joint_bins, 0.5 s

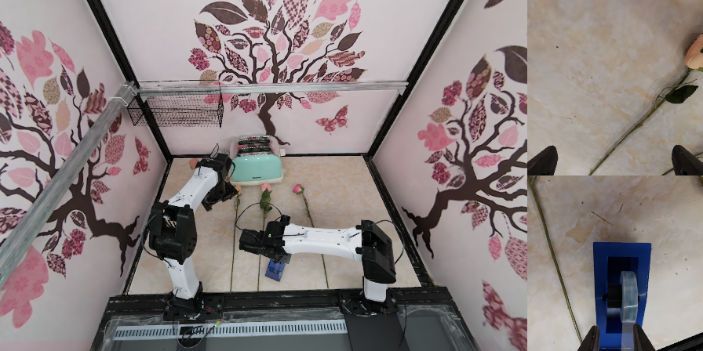R joints 72 109 86 -70 21 94, 160 3 112, 32 -15 -93, -36 -93 3, 28. L joints -14 107 90 -69 -6 -49, 359 234 129, 11 9 -99, 58 -81 0, 88. Camera -128 70 884, 64 -2 -77, -3 -100 0

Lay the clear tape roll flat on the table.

128 128 128 128 128 128 74 128 128 128 128 128 128 235
